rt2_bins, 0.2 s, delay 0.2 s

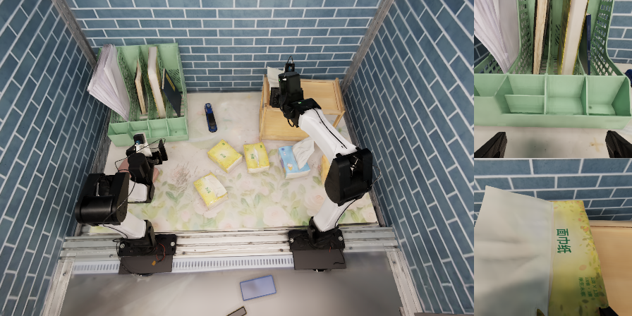R 491 -205 263, 84 -8 -54, -8 -100 2, 63. L 368 324 118, 97 10 -21, 11 -99 2, 93. Camera -197 8 966, 50 -3 -86, -4 -100 2

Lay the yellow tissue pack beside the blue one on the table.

0 128 128 128 128 128 128 100 128 128 128 128 128 128 0
